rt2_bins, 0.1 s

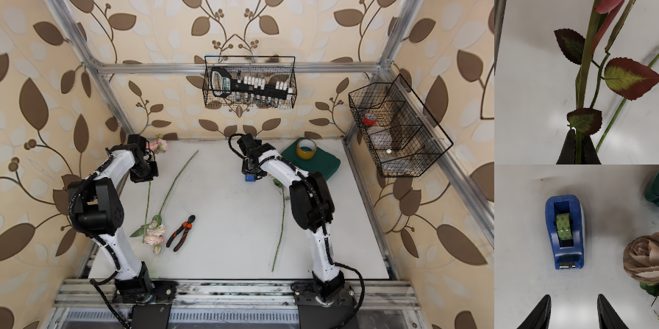R 453 -72 110, 43 4 -90, -9 -99 -9, 42. L 415 371 108, 25 12 -96, 30 -95 -4, 3. Camera -139 -61 899, 62 2 -78, 1 -100 -2

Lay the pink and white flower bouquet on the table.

0 136 132 128 125 124 129 139 124 147 122 129 125 127 255
